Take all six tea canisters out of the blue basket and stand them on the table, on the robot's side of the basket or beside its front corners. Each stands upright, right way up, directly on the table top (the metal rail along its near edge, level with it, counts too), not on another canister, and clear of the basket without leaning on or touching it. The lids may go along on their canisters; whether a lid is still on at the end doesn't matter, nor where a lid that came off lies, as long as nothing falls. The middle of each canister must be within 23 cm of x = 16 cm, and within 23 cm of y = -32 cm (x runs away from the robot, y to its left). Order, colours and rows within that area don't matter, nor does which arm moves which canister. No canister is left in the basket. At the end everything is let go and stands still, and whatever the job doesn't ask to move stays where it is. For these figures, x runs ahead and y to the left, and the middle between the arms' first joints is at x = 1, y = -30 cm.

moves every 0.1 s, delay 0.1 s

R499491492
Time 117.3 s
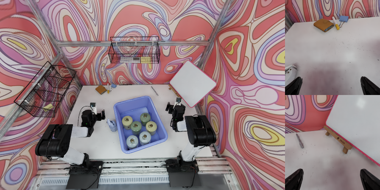C550 R566692385521530593598499479094 L409701377498543590600505499093

R498483484
R492472478497499500500
R485465477496498500500
R477469479492497499500
R474479482488497499500
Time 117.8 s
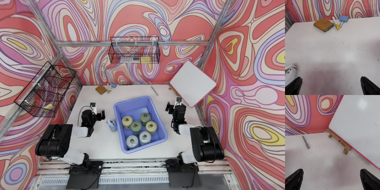C550 R562682379518530594598499482094 L409701377498543590600505499093

R472484485485498499500
R471486486484499499500
R471487484484499499500
R471488482484500499500
R472490479484500499500
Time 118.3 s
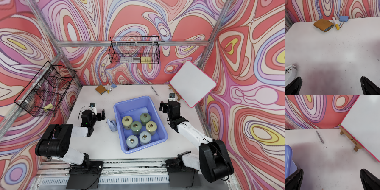C550 R547673375510543590600496491094 L409701377498543590600505499093

R471491477485500498500
R472493475485500498500
R473496474485500498500
R474499474485500498500
R473503474484500498500
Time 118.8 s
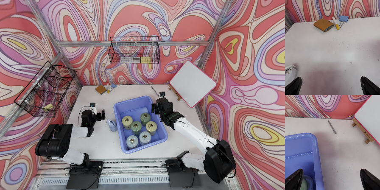C550 R530669367503558581600494500094 L409701377498543590600505499093

R473504474484500498500
R473503474485500498500
R473502474486499498500
R473501474486499497500
R472501474487499497500
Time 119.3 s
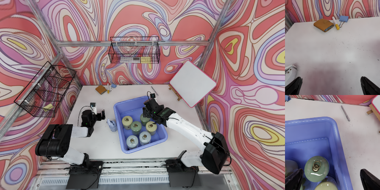C550 R515670358499572569599494509094 L409701377498543590600505499093

R471501474487499498500
R471505474487499498500
R471507474487499499500
R475509477488500499500
R478510479490500499500
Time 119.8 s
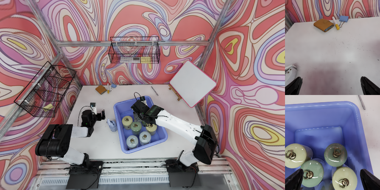C550 R501671350497582557599493516094 L409701377498543590600505499093

R485508484492501499500
R488507487494501500500
R490505490495501500500
R490504491496500500500
R492502494
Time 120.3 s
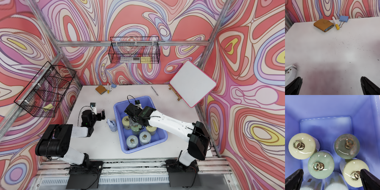C550 R494676344497587550598494518094 L409701377498543590600505499093

R493502495
R493501496498500500500
R493502495
R494500497
R494500496498501500500
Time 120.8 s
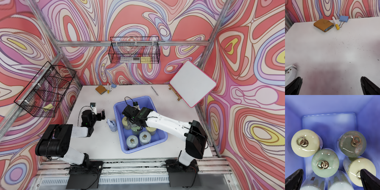C550 R491678343496588547598494519094 L409701377498543590600505499093

R494501497
R493502496498500500500
R495501496
R497499497
R498498499
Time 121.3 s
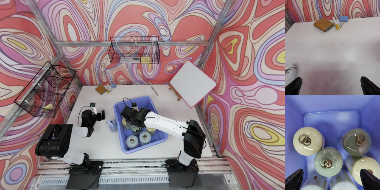C550 R489679341496589546598494519094 L409701377498543590600505499093

R498498500
R499498500
R499497500
R499497499
R499498499
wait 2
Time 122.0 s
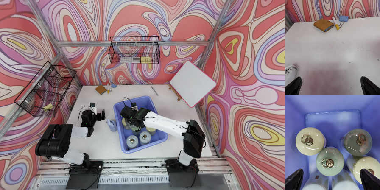C550 R489679341496589546598495519094 L409701377498543590600505499093

hold
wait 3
R499506502
R497512502
R495518503
R495524503
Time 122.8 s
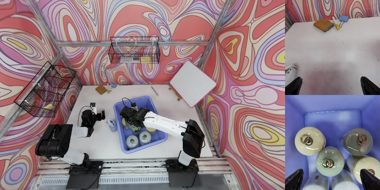C550 R488680341496589545598495519094 L409701377498543590600505499093

R497527502
R497527502
R497526502
R497525502
R498525501
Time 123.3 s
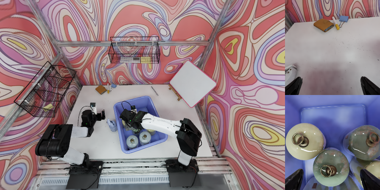C550 R487689342497589545598494519094 L409701377498543590600505499093

R499525501
R499525501
R499525501
R499524501
R499522501
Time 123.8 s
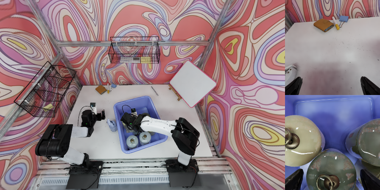C550 R487697342497589545598494519094 L409701377498543590600505499093

R499516501
R500510501
R500506500 L500487497
R501505499 L500475493500502500500
R502506499 L500461491499506502500
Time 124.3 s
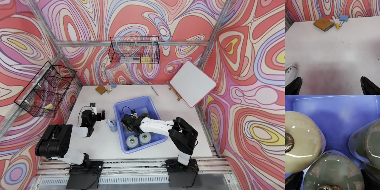C550 R487700342496589546598495519094 L409700376498544590600505499093

R503506499 L501453490498510503500
R503505499 L501456489494513504500
R502503499 L504477489492512504500
R500501500500500500463 L509484487489514504500
R500500500500500500463 L514484486488517505500
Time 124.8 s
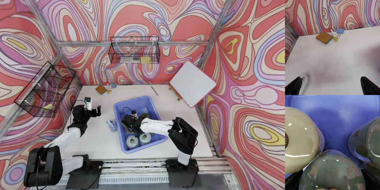C550 R487702342496589545598494519086 L408681374505541591599508491093

R500500500500500500478 L513474488490517505500
R501500500500500500478 L522466492493519505500
R500500500500500500478 L530471494492520506500
R500487500 L540482495490521506500
R501475500 L546488497490522507500
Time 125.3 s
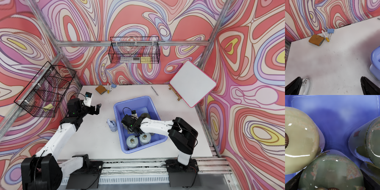C550 R487702342496589545598495519079 L414669373519549585595513471093

R500460500 L542497496490521506500
R498446501 L536500495491518506500
R495436503503500504490 L532499494492516505500
R496432500503500505490 L532496494494516505500
R499432495503499504490 L532495493495516504500
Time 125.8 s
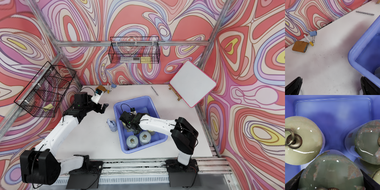C550 R487693342499590543598492519079 L429666373534559574584516449093

R500432493502499503490 L532496493495516504500
R499434487502498503490 L536498491494518505500
R500436482502496503490 L539498490494519506500
R502448483502497503490 L531498490494516504500
R503455477502496502490 L532499489494517505500
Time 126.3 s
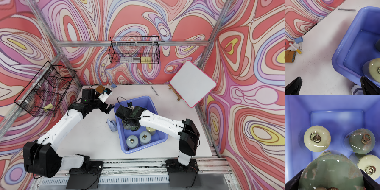C550 R484674339497590543597493523079 L442666372543565562571517432093

R501458472503496503490 L536499488493519505500
R498460465503495504490 L543499487493522506500
R496461462504495505490 L547499485492524506500
R497464463504495505490 L545500484492523506500
R498468465505496505490 L543501483491523507500
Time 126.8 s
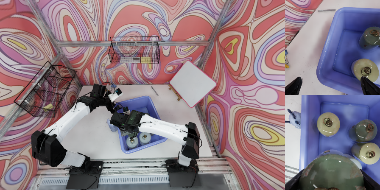C550 R481668325494591540594492533079 L457665370551573546551517416093

R498472466505496505490 L543502482491523507500
R497473466505496506490 L542502481491523507500
R497474466505496507490 L542503480490522507500
R496474467505496507490 L541503479490522507500
R496475467505497507490 L540507479490521506500
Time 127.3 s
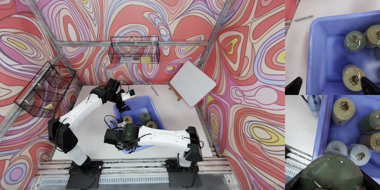C550 R477666307490591539590491543079 L476665367554580526525514404093

R496475468504497506490 L538511479490521506500
R495476468504497506490 L535519479489520507500
R494479469504497506490 L534524480490520507500
R493487469504497505490 L527527480490518506500
R492494469504497503490 L520527481491516505500
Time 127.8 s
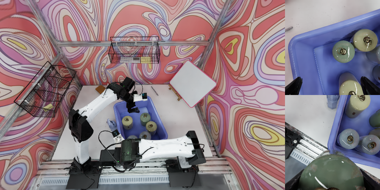C550 R474664290483591538585494552079 L492670364551586507500508400093

R492503474504497503490 L513521484492512503500
R492510479504497504490 L510515487494510502500
R494518492504498505490 L509512489495509501500
R496526502504498505490 L510511489495508501500
R495522507503499506490 L510512489494508501500
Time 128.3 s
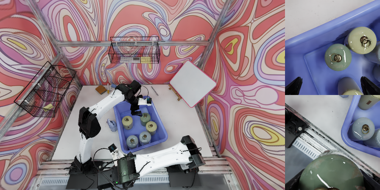C550 R473673278483591538581491558079 L497678362547588497488503401093

R492512508503499508490 L510514489494508501500
R489500507502499510490 L509514489494507501500
R490496508502500510490 L508514488494507501500
R492495509502500509490 L506508489495505501500
R494495509502500508490 L504504490495504500500
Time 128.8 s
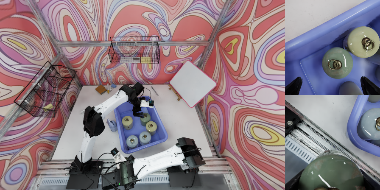C550 R473685278483591538580490559079 L501684362545589492482501402093

R495493509502500508490 L502500491496503500500
R495491508502500508490 L501500491496503500500
R494489508502500507490 L501500491496502500500
R494488508502500507490 L501501491495502500500
R494489508502500507490 L501501492496502500500
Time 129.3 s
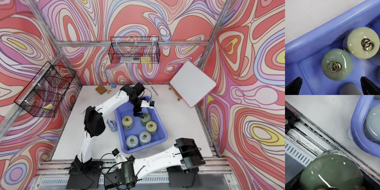C550 R473690279482591538580491560079 L501684361545589491480501402093

R496491508503500506490 L501501494497502500500
R497489507503501506490 L500501496
R496485507502501506490
R495483507502501506490
R496483507503501506490
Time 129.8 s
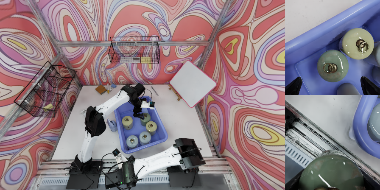C550 R473692279481591538580492560079 L501684359545588487478497402093

R496483507503501505490
R496483507503501505490
R496484507502501505490
R497486506502500504490
R497490504502500503490
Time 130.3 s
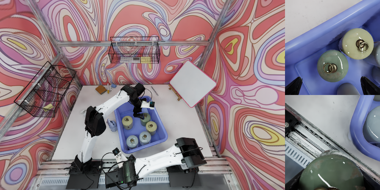C550 R472690280479590539580493559079 L501684359545588487478497402093

R497495501
R498498499
R498499498
R499500498
hold
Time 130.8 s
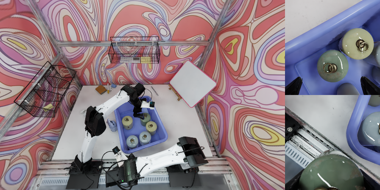C550 R472688281477589540581494559079 L501684359545588487478497402093

R501502499
R500502499
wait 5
R500509499 L502506499
R500516498 L505512497
R500525497 L505519496
R501534496 L504525494
R502536495 L503526496
R501533495 L502524500
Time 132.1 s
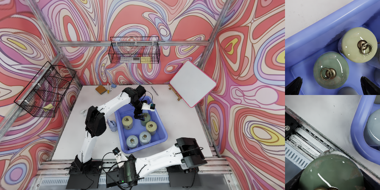C550 R472693281477589540580494559079 L502689358544589486477496403093

R500526496 L502522501
R499522497 L502522502
R500520497 L501522501
R501520497 L501522501
R503518498499501500515 L500521500
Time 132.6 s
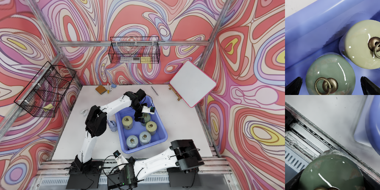C550 R471700280477589540580494560079 L503698358545588486477497403093

R504515499499501499515 L500520500
R504512500500501499513 L500516500500498500463
R507512499 L500514500499498500463
R508500499499501497500 L499511499499498501477
R509488499499501496500 L499510499499498501476
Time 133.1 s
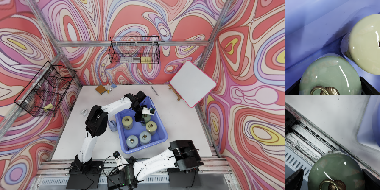C550 R470700280474588541580496559093 L503702358545588487477497403081

R510466499498503496500 L499495499499498501476
R512448500498505497500 L499480499
R521444504498510498500 L499457499
R531450509499513496500 L500436500
R541474513499514493500 L500429499502498497490
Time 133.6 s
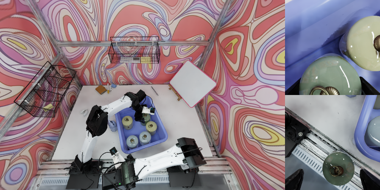C550 R468682280472587541583500555093 L503697358543589486477496403081

R544493515499513491500 L498435495502498497490
R544503515499512491500 L493445490500498498490
R535506512499509493500 L493458490
R536508514499511494500 L493455489501497497490
R538510516499512494500 L492452487501496496490
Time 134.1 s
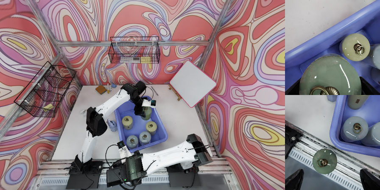C550 R477674283479587544589499545093 L503678359546588489477499403081

R537510515499512495500 L493450487502496495490
R542509518499514495500 L489446479503496495490
R545509520499516496500 L483447470502495497490
R550509522499518495500 L477452461501495499490
R552509523499519495500 L474460457500495500490
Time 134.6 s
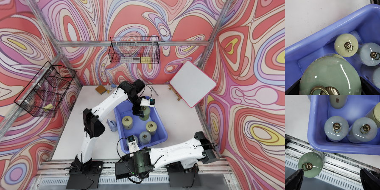C550 R489674290486588546595499531093 L500670353544589488481497402081

R549509521499518495500 L473471457500494499490
R547510519498517495500 L473478459501494498490
R541510515498515494500 L475480462503493496490
R536511512498513494500 L479478465505493494490
R533511511498512494500 L480478467506493493490
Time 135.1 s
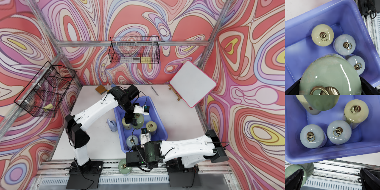C550 R502673298495588548599500511093 L488666335540591486485491402081

R533512511498511494500 L480480468506493493490
R529511509498509494500 L479482469506493494490
R526511507498508494500 L478484469505493494490
R523511506498506494500 L477485470505493494490
R522511506498506494500 L475486470504493494490
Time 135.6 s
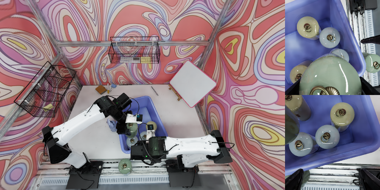C550 R508673302500588548600500500093 L478664321541590490490493401081

R522511506498506494500 L473487471504493495490
R521510506498506494500 L472488472504492495490
R521511506498505494500 L470490472504492495490
R521511506498505494500 L468492472503492496490
R522511509498506494500 L466493473502493497490
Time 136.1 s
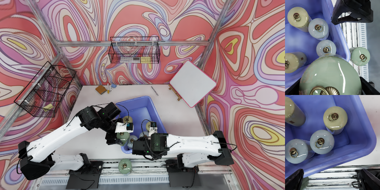C550 R512673306503588548600500493093 L467662308544590494495496400081

R522511512498507494500 L466495474502493497490
R522511518498509494500 L466501474501493498490
R521511522497510494500 L466506474501493498490
R514511529497512495500 L471516478501494498490
R507511534497512495500 L476524483502494498490
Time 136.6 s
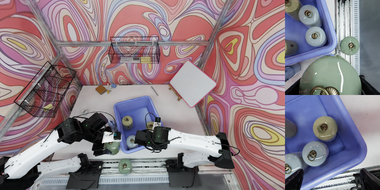C550 R517674314511588547598499479093 L453663297545589497500496400081

R497512536497512496500 L487533492502494498490
R491512537497511498500 L498536501503493497490
R491513532497509499500 L507531507504494495490
R493514527497508499500 L512525510505495493490
R495515519497506499500 L513515510505496491490
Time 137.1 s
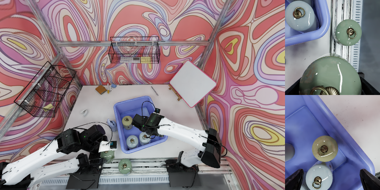C550 R516675330521587544592497462093 L446679291539592496504493400081

R496515514496505499500 L512510510505497491490
R497516510496504499500 L511508509505497492490
R498516509496504499500 L511508507505498492490
R499515504496502499500 L510504507505498493490
R499515504496502499500 L509503507505497493490
